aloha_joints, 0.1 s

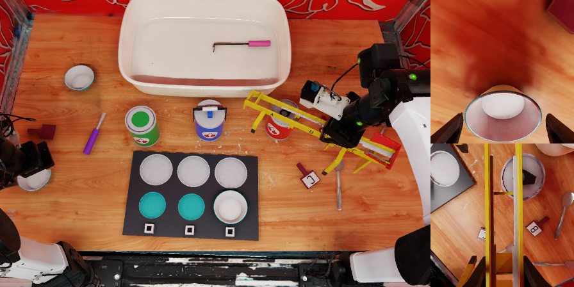R joints 4 90 84 -75 -12 -54, 303 -251 173, 13 22 -97, 85 -53 0, 36. L joints 31 93 57 -54 0 1, 232 440 39, 0 0 -100, 49 -87 0, 87. Camera -12 18 860, 38 -3 -93, 1 -100 3
[0.540, 1.631, 1.002, -0.940, -0.004, 0.023, 0.99, 0.068, 1.579, 1.471, -1.317, -0.208, -0.938, 0.41]

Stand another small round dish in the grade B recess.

[0.539, 1.634, 0.999, -0.935, -0.003, 0.027, 1.00, 0.068, 1.579, 1.471, -1.317, -0.208, -0.938, 0.00]
